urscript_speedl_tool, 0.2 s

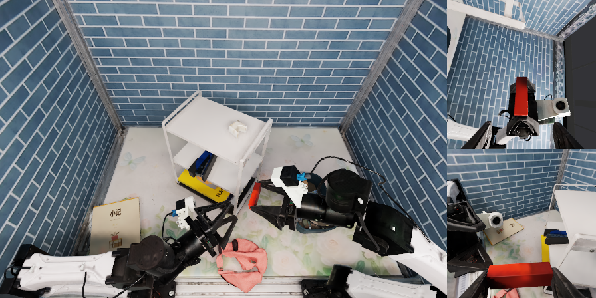R 95 501 269, -90 27 35, 36 -1 93, 63. L 20 517 233, 77 -14 63, -24 -97 9, 64. Camera 893, 1 77 64, 100 -1 0

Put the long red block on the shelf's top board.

speedl(in_tool([-0.007, 0.001, 0.006, 0.00, -0.02, 0.00]), a=5) # right
rq_move(110) # right
speedl(in_tool([0.000, 0.000, 0.000, 0.00, 0.00, 0.00]), a=5) # left
rq_move(75) # left
